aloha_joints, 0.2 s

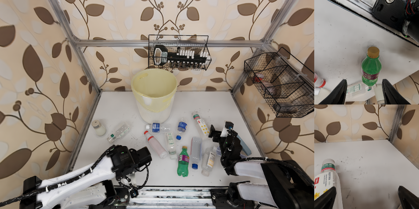R joints 7 79 7 58 17 3, 334 -311 104, 96 -18 -23, -18 -98 3, 93. L joints -60 61 48 -81 -16 95, 106 215 115, 19 20 -96, -44 89 10, 54. Camera -57 63 802, 63 1 -77, 1 -100 0
[-1.039, 1.072, 0.838, -1.414, -0.279, 1.652, 0.58, 0.126, 1.379, 0.124, 1.016, 0.303, 0.044, 1.00]

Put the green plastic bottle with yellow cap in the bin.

[-1.047, 1.062, 0.813, -1.474, -0.299, 1.670, 0.58, 0.126, 1.379, 0.124, 1.016, 0.303, 0.044, 1.00]
